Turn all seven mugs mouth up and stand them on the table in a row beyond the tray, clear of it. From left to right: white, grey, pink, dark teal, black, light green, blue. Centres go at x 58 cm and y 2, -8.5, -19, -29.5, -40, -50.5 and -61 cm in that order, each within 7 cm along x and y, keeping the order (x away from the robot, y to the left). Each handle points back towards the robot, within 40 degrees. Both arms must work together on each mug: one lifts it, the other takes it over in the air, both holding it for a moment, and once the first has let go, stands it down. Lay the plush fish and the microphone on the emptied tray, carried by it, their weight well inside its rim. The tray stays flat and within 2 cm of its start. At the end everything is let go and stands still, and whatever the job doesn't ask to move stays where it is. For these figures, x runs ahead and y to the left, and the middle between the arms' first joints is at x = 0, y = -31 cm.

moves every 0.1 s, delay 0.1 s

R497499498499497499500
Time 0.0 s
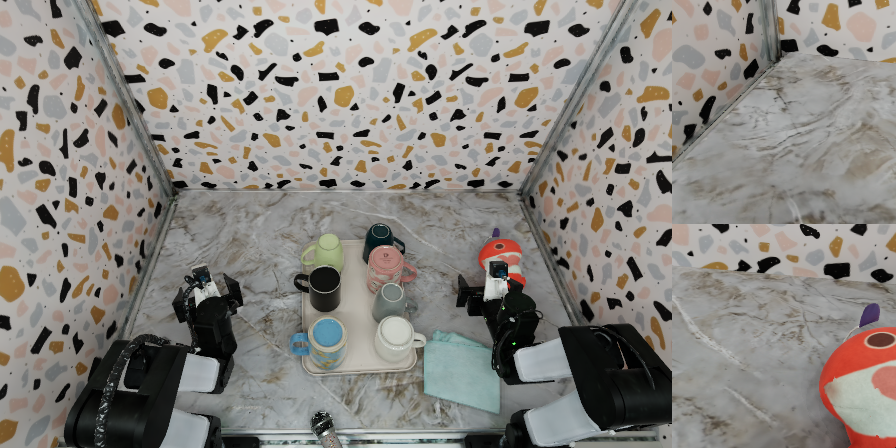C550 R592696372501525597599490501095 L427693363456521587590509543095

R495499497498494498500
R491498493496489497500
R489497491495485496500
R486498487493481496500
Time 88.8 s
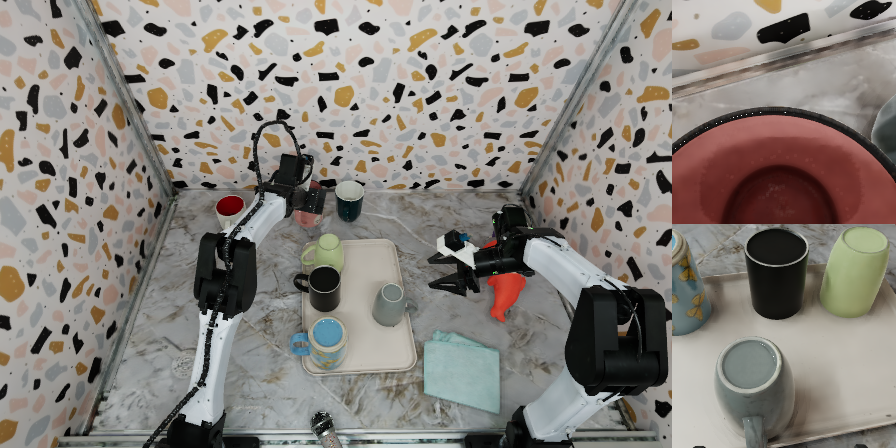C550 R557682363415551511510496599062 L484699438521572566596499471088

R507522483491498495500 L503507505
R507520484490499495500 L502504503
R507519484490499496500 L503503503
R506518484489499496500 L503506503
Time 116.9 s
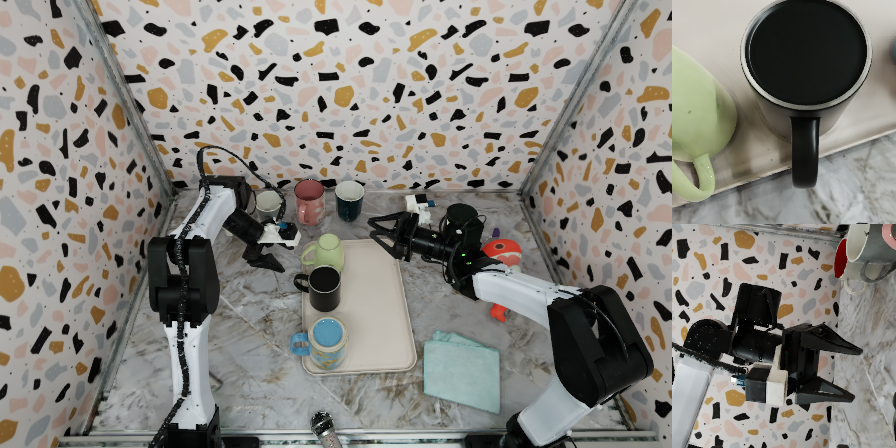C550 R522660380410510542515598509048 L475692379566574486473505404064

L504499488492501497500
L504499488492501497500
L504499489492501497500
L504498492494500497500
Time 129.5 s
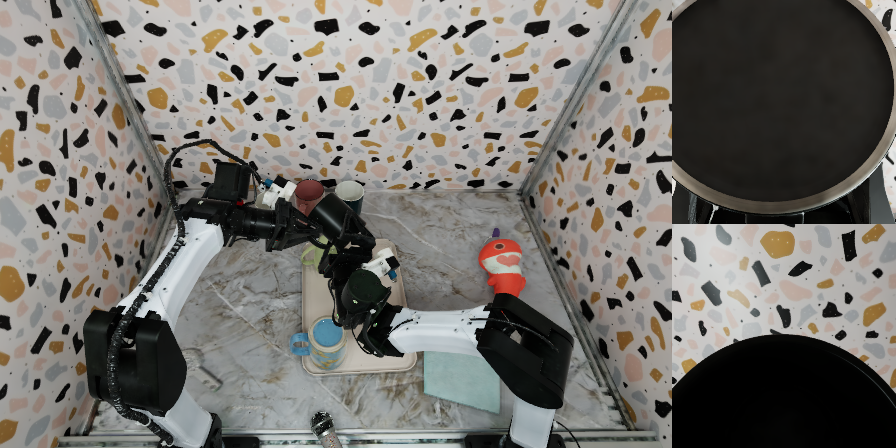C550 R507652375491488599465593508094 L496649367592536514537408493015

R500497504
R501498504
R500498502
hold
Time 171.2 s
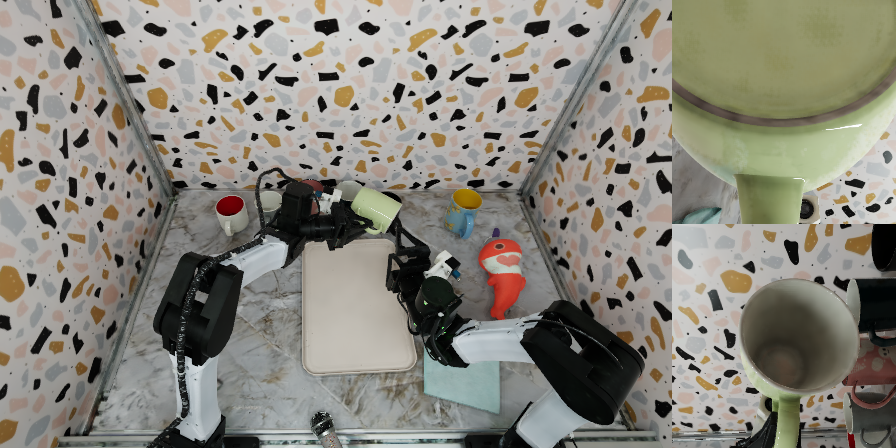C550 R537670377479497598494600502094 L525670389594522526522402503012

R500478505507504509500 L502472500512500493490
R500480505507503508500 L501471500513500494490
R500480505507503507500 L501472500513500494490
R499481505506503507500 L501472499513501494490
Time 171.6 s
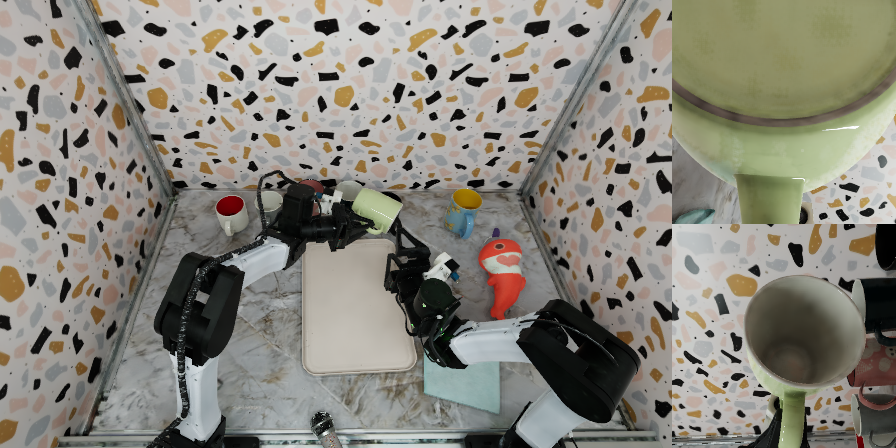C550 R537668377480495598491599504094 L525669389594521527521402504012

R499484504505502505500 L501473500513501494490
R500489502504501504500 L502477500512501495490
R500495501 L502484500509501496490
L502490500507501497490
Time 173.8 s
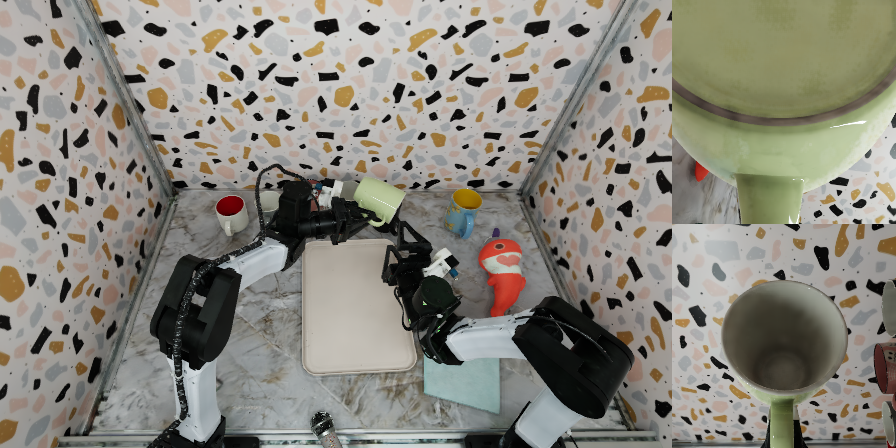C550 R537664378483488598485599509094 L526662389595512528515401492012

R494499527 L500502501
R496500531 L500502501
R496500531
R495501530
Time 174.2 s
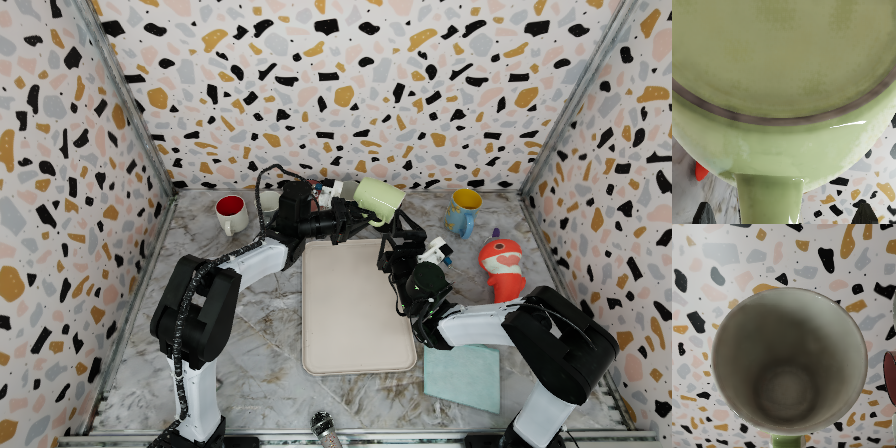C550 R535662388484488598484598510094 L526662389595513528515401493012

R494501528
R495502524
R495502520
R497503513
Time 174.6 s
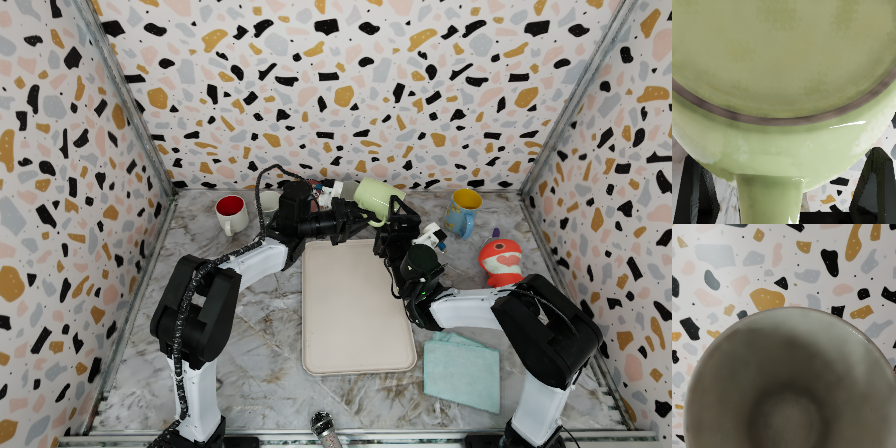C550 R533661396484488598484598509094 L526662389595513528515401493012

R498503511
R499503510
R500502511
R500501511
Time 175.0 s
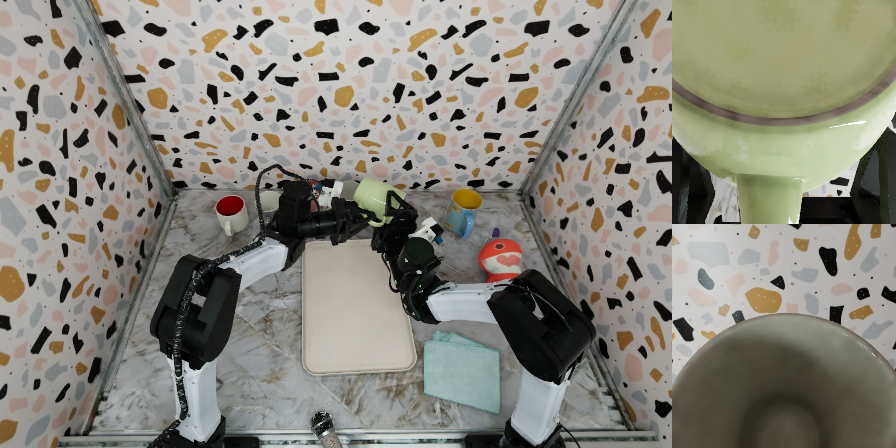C550 R532661399483489598485598508094 L526662389595513528515401493012

R500501511
R500501511
R500502509
R501503506
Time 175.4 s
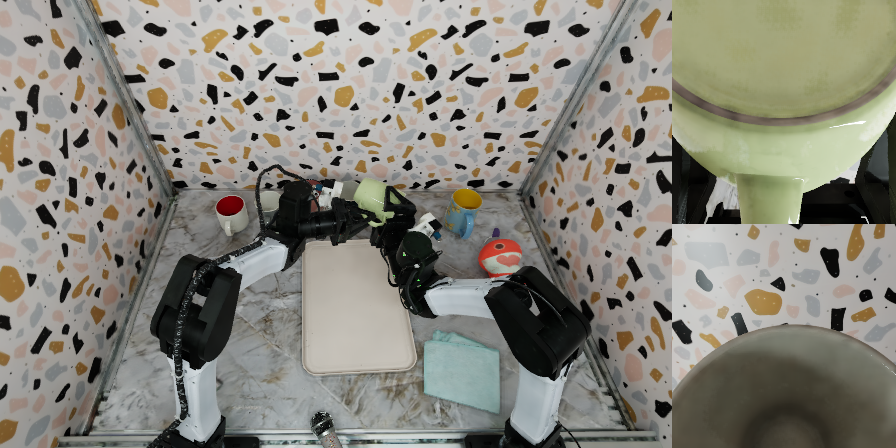C550 R532661402483489598485598508094 L526663389595513528515401493012

R501502504
R501502503
R502501503
R502501503
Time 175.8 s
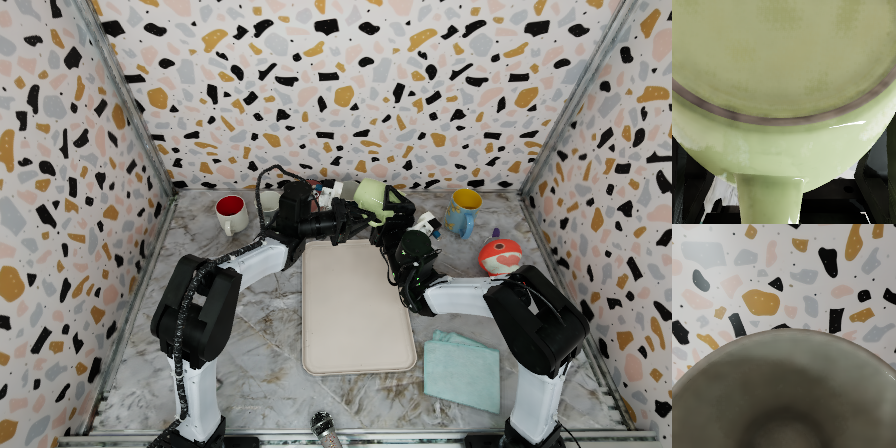C550 R532661402483489598485599508094 L526663389595513528515401493012

R502501502
hold
hold
hold
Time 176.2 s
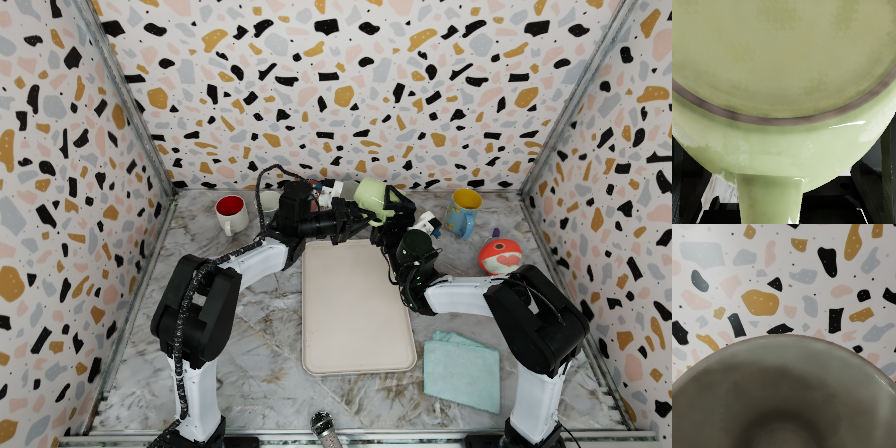C550 R532661403482490598484598508094 L526662389595513528515401493012

hold
R501500500501500501460
R501500500501500501460
R501499500501500501460
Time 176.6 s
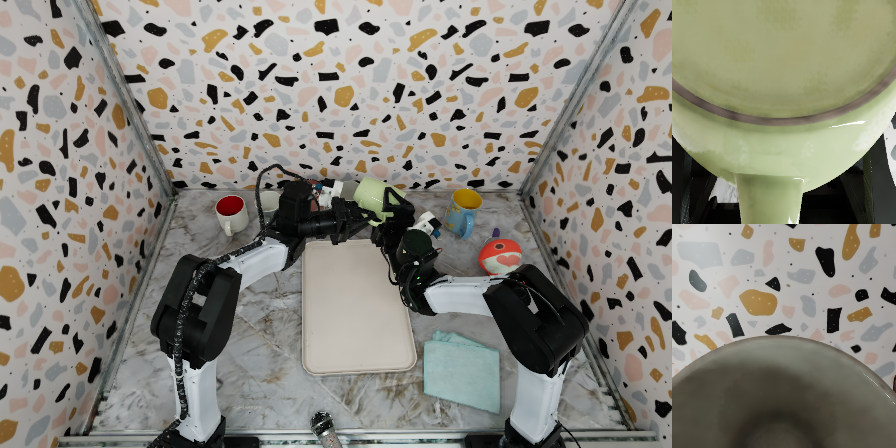C550 R532662403482490598484599507081 L526663389595513528515401493012

R501498500501500501460
R501498500501500501460
R501498500
R501498500
R501498499
R501498499
R501498499
R501498499
R501498499
R501498499
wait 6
L500500499500500500536
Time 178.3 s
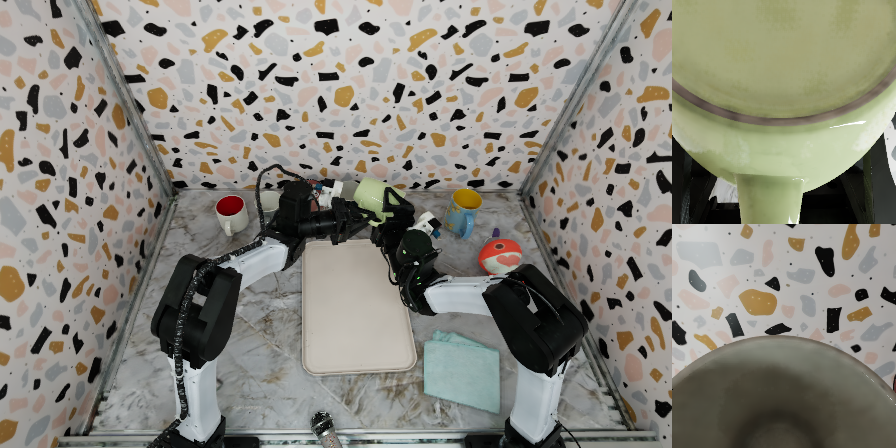C550 R532662403482490598484598507081 L526663389595513528515401493012

L500500499500500500536
R500498500 L499501499500500500525
R498494500 L499505500
R497492499 L499507500497499502500
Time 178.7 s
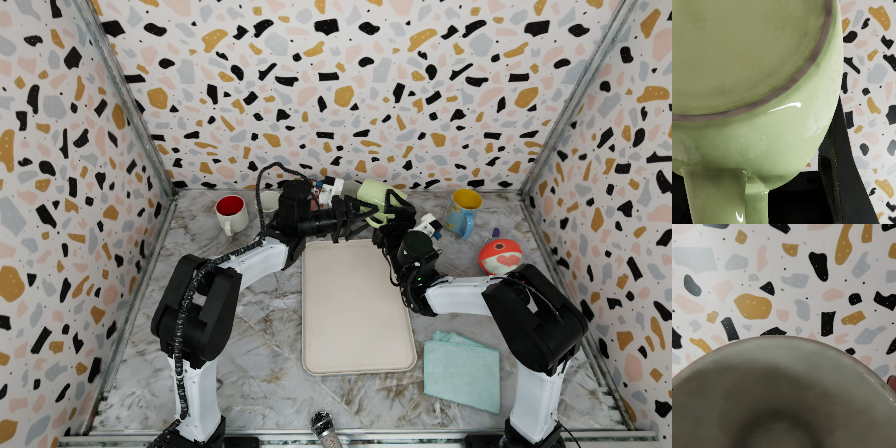C550 R533664403482491598485599506081 L526661389596510528514402489047

R497493499 L499507500497499502500
R501493501 L490507497497499502500
R505493502 L481506495497499502500
R509494503501500499490 L472504490497499502500
R512495504501499497490 L465506488497500502500
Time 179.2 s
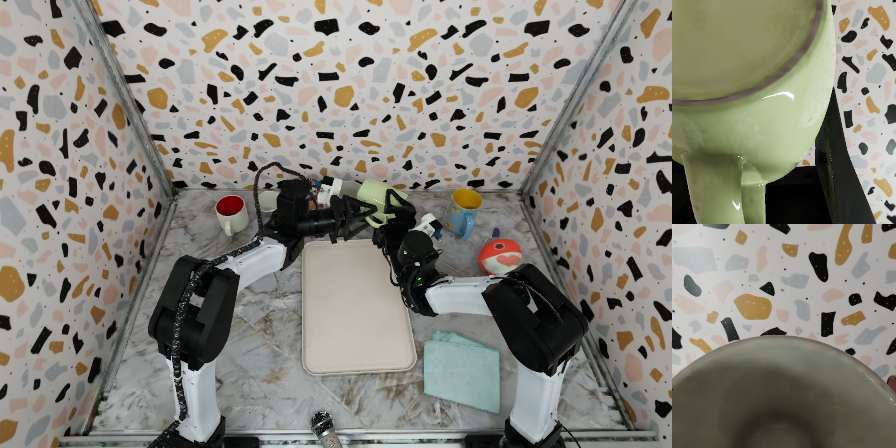C550 R533664403482491598485599506081 L524660388595511528514401490047

R513496505500498494490 L468510484499503504500
R513498504499497490490 L474512479502506505500
R512499503498497487490 L482518473505510507500
R512498502497496484490 L486522468507513508500
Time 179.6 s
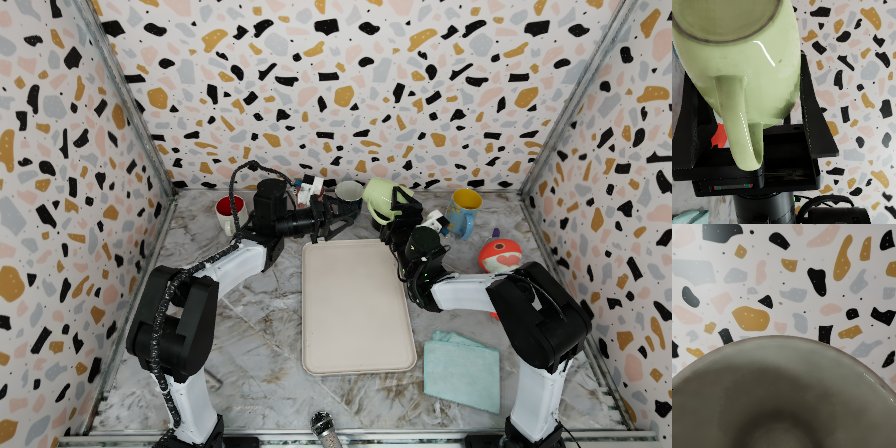C550 R538666406482494598490599505081 L513657384596511527516402485047

R512495501497495483490 L491524465510516509500
R512493501497495482490 L493526462512518510500
R513494502497495480490 L497527458513520510500
R512496502496495479490 L499528456514521510500
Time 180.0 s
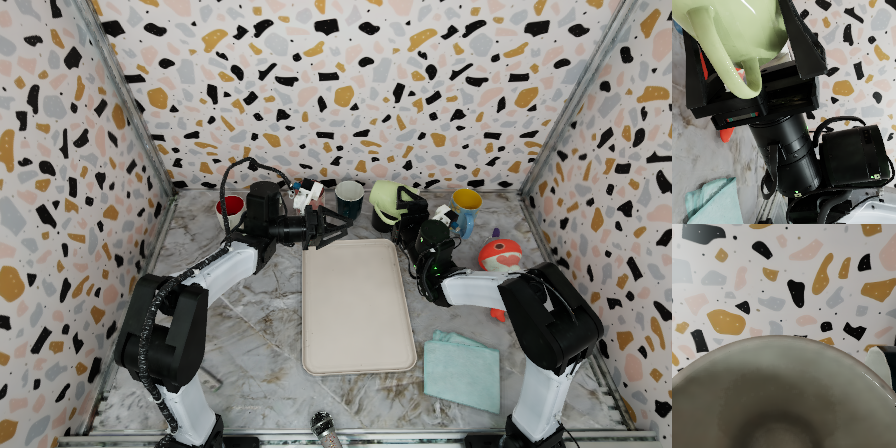C550 R543667408479501598505600500081 L511660376598516514520407468047

R512497503495494478490 L501528454514521510500
R512494504496494478490 L503527453515521509500
R511490505497494478490 L505523451516522508507
R511485506498494478490 L507520450517523507507
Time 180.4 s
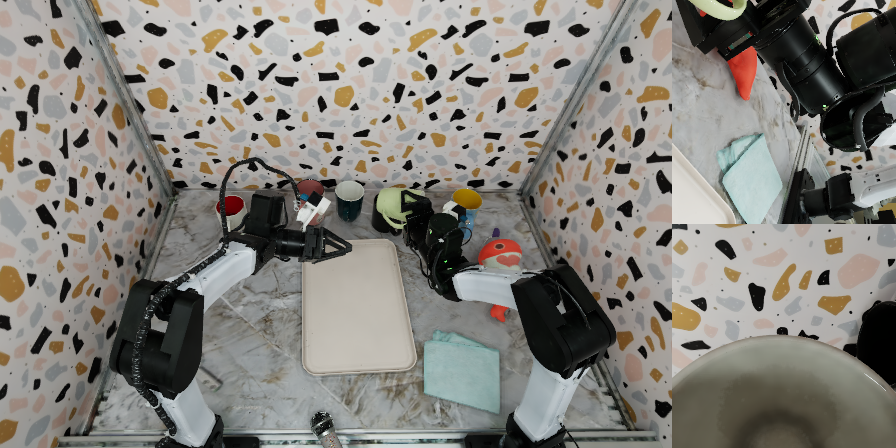C550 R548673410476516596526596491081 L511666365597525500522416450050

R511483506498494478490 L506518450517523507507
R512483506498494477490 L503519449516523507500
R513484506498493477490 L501520449515523507505
R513486506497493476490 L499521450514523508500
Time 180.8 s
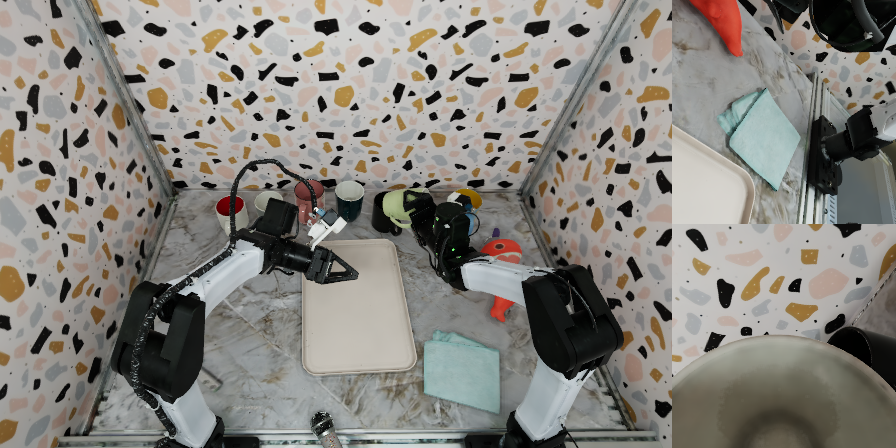C550 R552675412476526593546588487081 L514670352593532485513429431058

R513487506497493476490 L497522451514522508506
R513488506497494476490 L495523452514522509500
R513489506497494476490 L493525452514522510505
R514493506496494476490 L492524453514522510500
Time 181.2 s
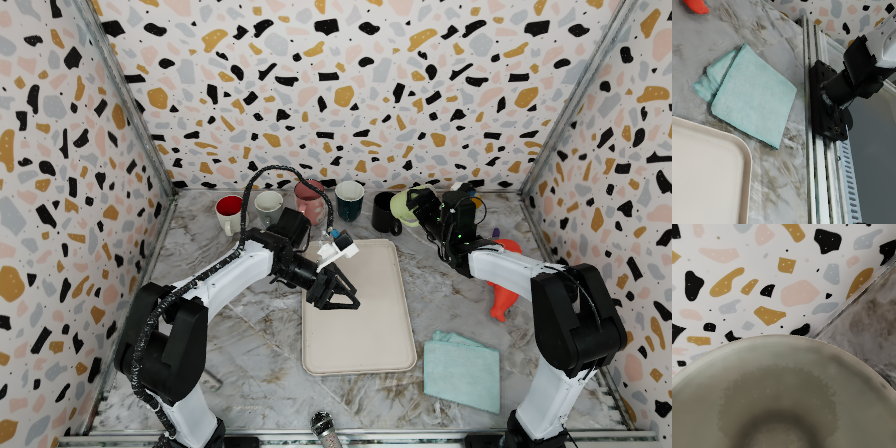C550 R557676415478536591564575485081 L515674340586542472500443418064

R515497507495494476490 L491523453514522510505
R515501508494494475490 L489524453513522511500
R514507508493494475490 L488526453512522512506
R514513508491494475490 L486529452511522513500
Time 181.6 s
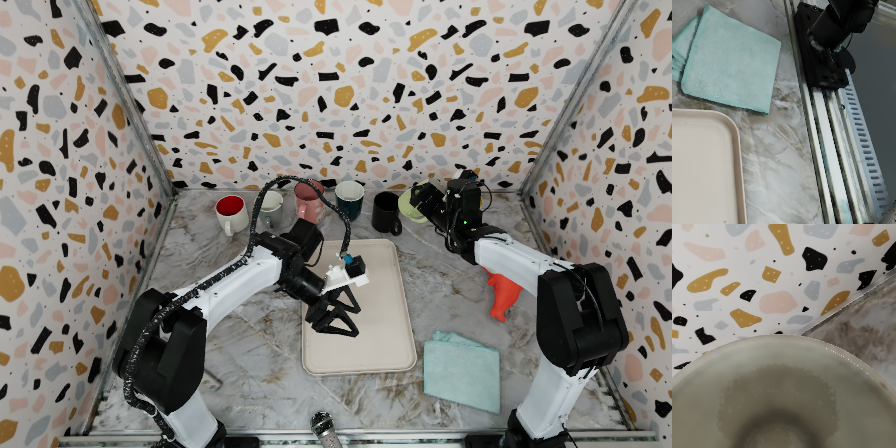C550 R561675417482543588579559487081 L515677329577553464484462409071

R515516508491495475490 L484531451511522514506
R516516509491496476490 L482531452511522514500
R516514510492497476490 L482530453511522514500
R515513511493497477490 L481530455511521514500
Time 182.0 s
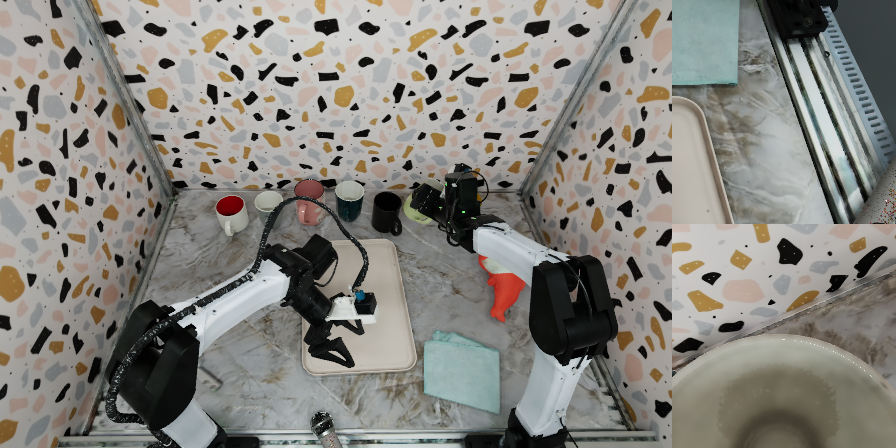C550 R564680420488554584591540488081 L514681317564565459466477409076

R513514511493497478490 L481530456511521515500
R513515512493497478490 L479530458511520515500
R512517512493498479490 L479529460511520515500
R511519513494498480490 L478530461512519516500
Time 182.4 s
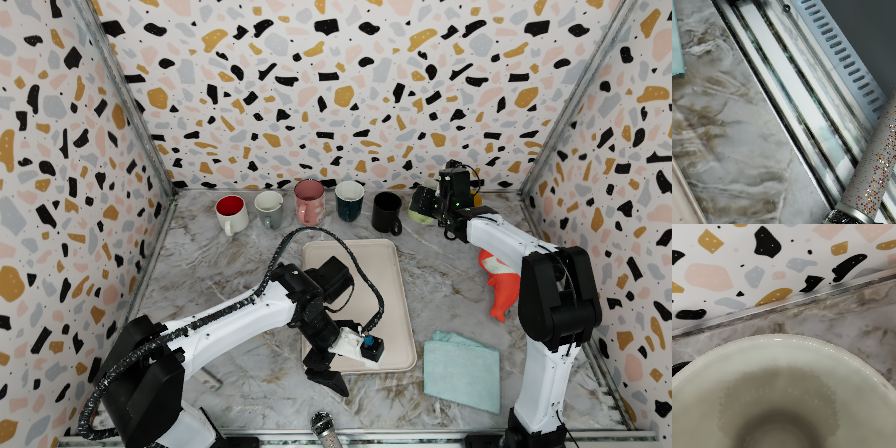C550 R566685425495559580597522490081 L513686305550576459447489416076

R509520513494498482490 L479529463513519516500
R508521514494498484490 L479529465513519516500
R506522515495499486490 L479528469514518515500
R506522516496499488490 L478528472514518515500
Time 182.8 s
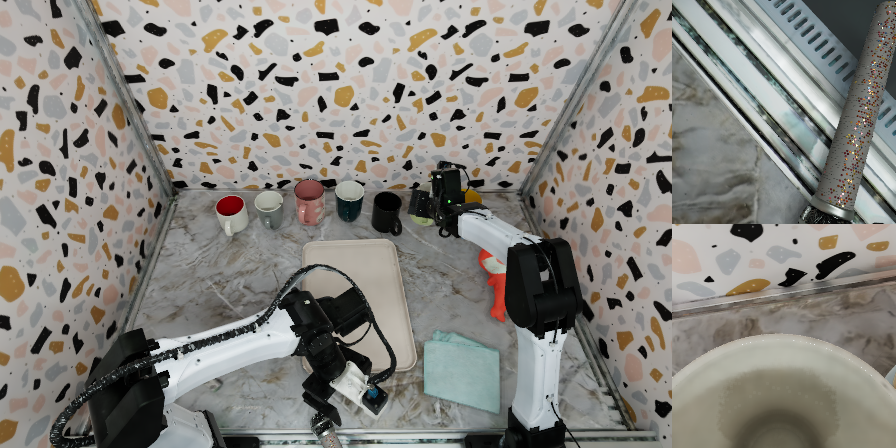C550 R568694430501563578599508492081 L512690294535586463431497428076

R506522515497500491490 L478526476513516515500
R505520513498500493490 L479524481511513514500
R505515511499500495490 L479522486510509513500
R505506510501501497490 L479520491507506512500
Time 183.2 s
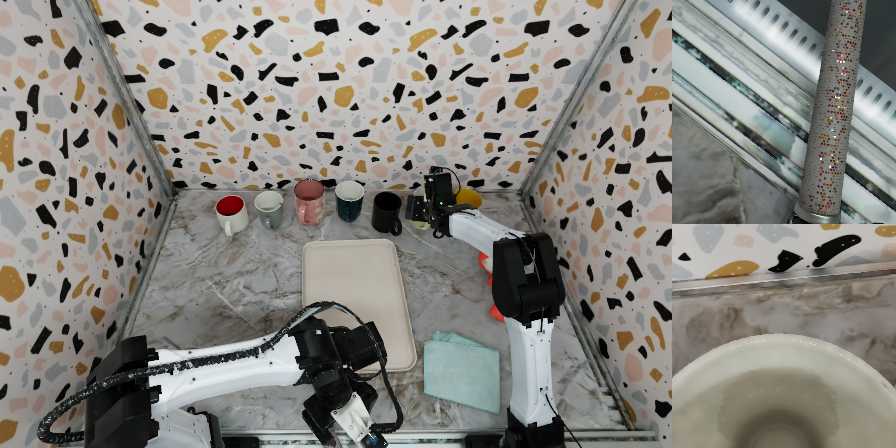C550 R568704433504567575600502493081 L511693287525592470420503440076

R505500510502501498490 L480518493505505511500
R505497509503501498490 L481518494504504511500
R505497508503501498490 L481518493504504511500
R505500506503501498490 L481518492503504511500
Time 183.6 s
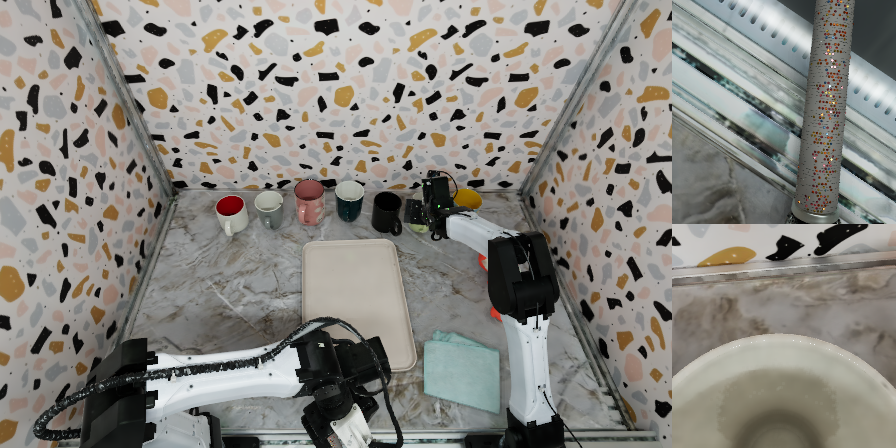C550 R568706434504566575600501493081 L510694285522594475417505445076

R505503505502501498490 L481517493503504511500
R505506503 L481517493503504511500
R506508501 L481517494503503511500
R506508500 L481516495502502511500
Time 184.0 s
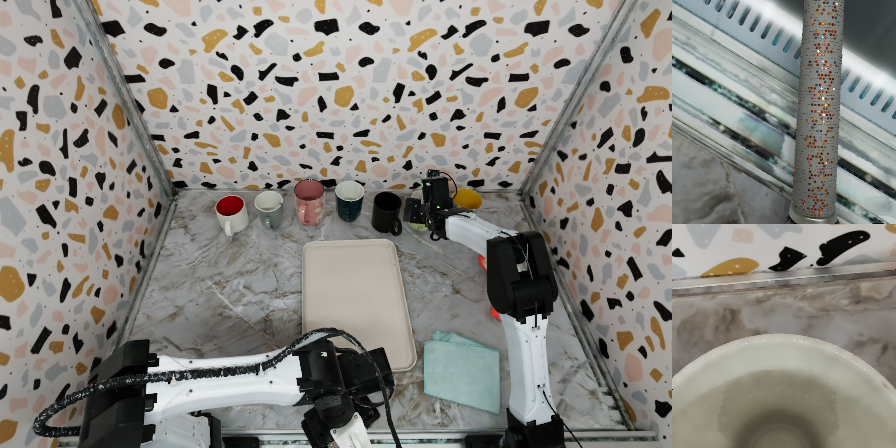C550 R568706436504564577600502493081 L510694283520595477414506449076

R506507499499501498490 L481516497501501511500
R507507498498502497490 L481515498500500510500
R507507498498502497490 L481515498500500510500
R507507498498502497490 L481515498499500510500
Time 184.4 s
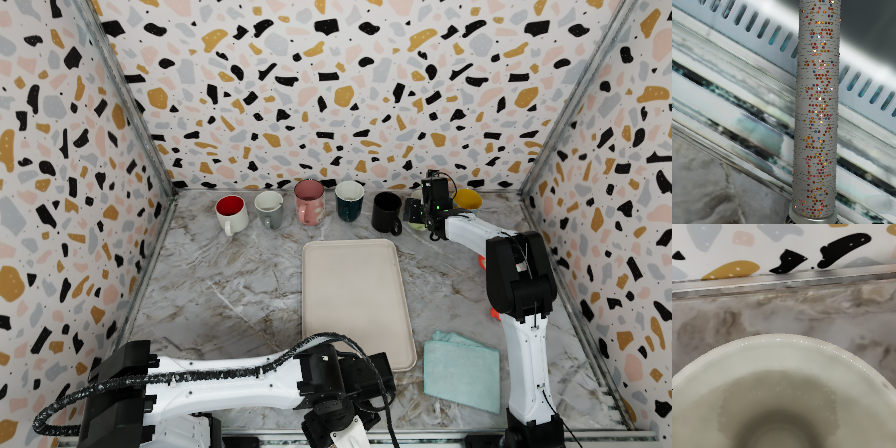C550 R568706436504564577600502493081 L509695283519596478414506449076

R506506498498501498490 L483513498499500509500
R505505498 L488509498499500507500
R503505498 L492506499499500506500
R502505497 L495504499500500504500
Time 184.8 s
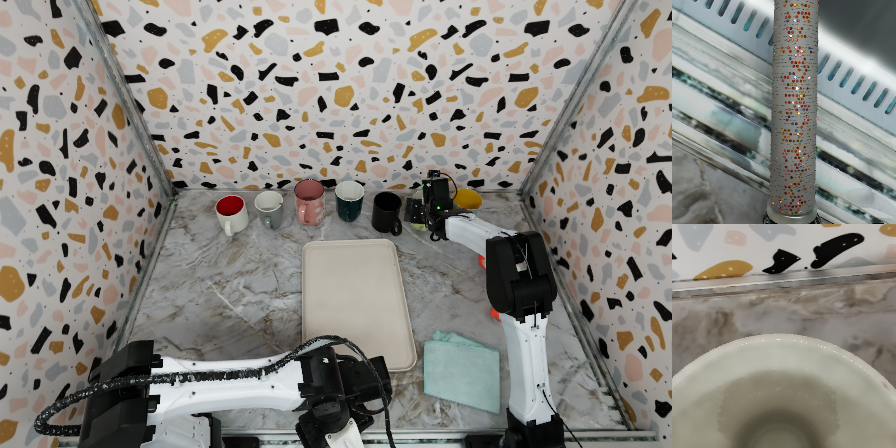C550 R569706436506564577600501492081 L506698283513597478414500449076

R500505497 L497502499
R500505497
R500505497
R500504497
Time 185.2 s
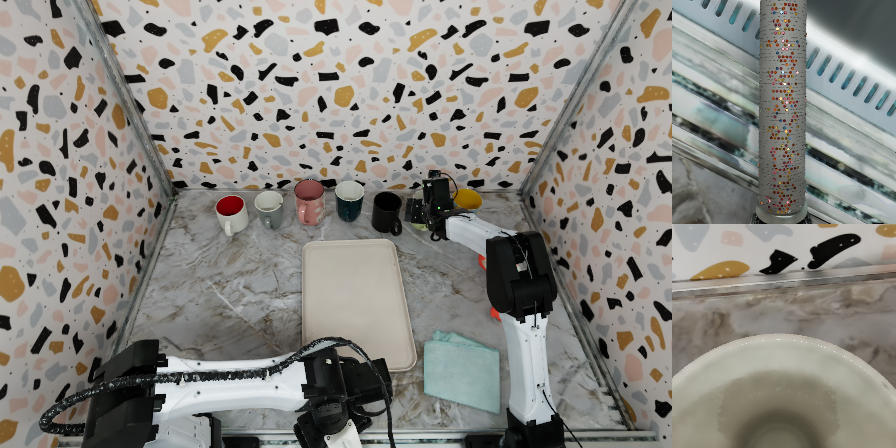C550 R569706436506564577600500492081 L505698282511597478414498449076

R500504497
R500504497
R500504497
R500504497
R500504497
R500504497
R500504497
R500504498
R500504498
R500504498
R500504498
R500504498
R500504498499500500514 L502511497500501499500
R500504498499500500514 L503522493500502499500
R500503498499500500513 L505531490
R499498501 L509534489500502499500
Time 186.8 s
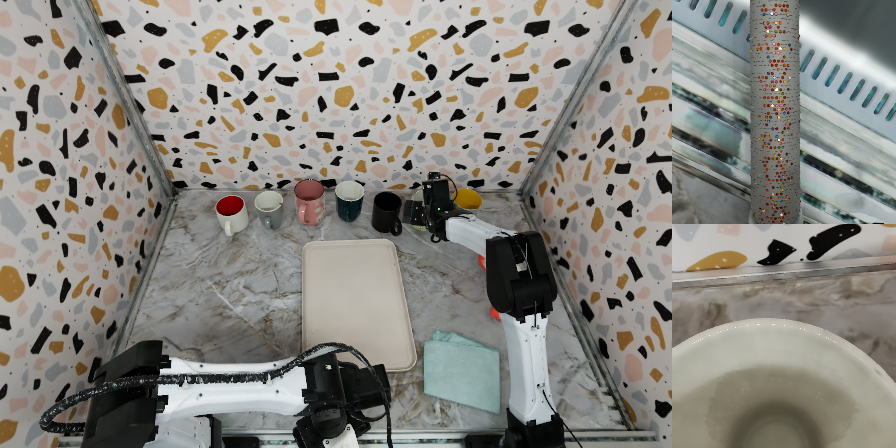C550 R570709435506566575600499492094 L504703280509597477413497451076

R499494503 L513533491
R498494504 L514529494500500497500
R498494504 L513524496500499496500
R499494504 L512515498500499496500
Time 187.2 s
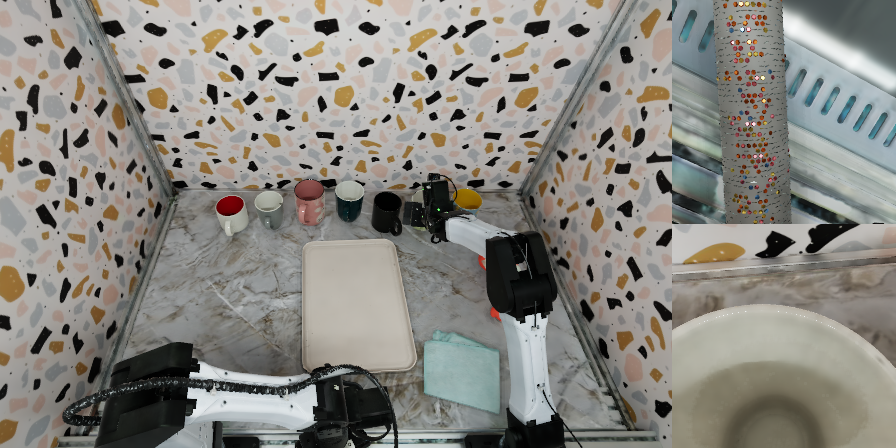C550 R570709435506566575600499492094 L505713277508597477412496452076

R499494504 L510513498500499497500
R498495503 L509512498
R499495503 L506514497
R499495503 L504514497
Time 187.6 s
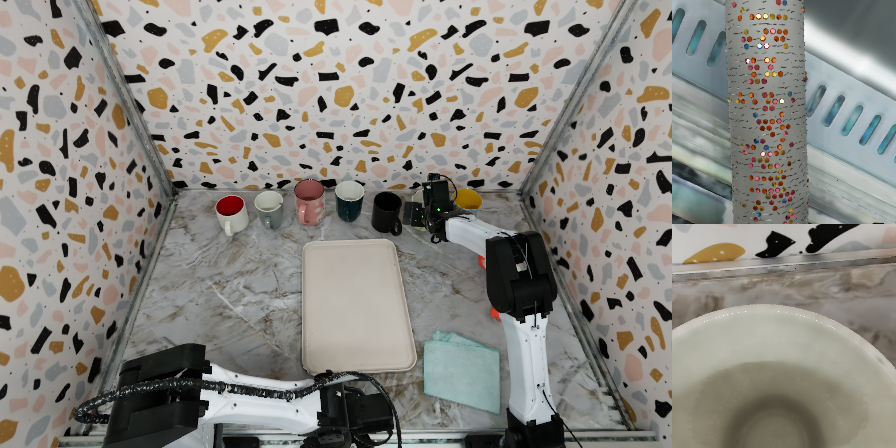C550 R570709435506566575600499492094 L507716276510597477412498452076

R499495503 L504513497
R499495503 L505512498
R499496503 L505512498
R499497502 L504510499
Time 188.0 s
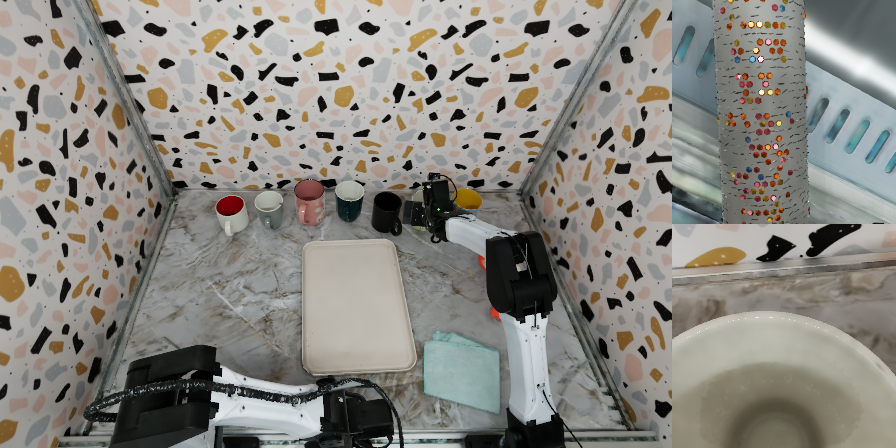C550 R570708435506565576600500492094 L508718275510597477412498452076

L503507499
L502505500
L502504500
L501504501
